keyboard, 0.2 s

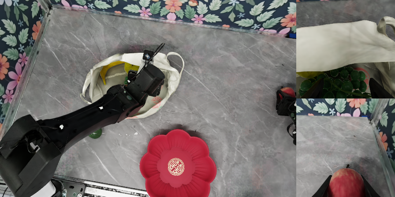R 517 693 225, 8 50 86, 100 1 -9, 47. L -10 654 283, 16 71 69, 97 0 -24, 72. Camera 732, -1 96 29, 100 1 0

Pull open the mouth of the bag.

R> f1 x43 L> d3 r12 w32 x1
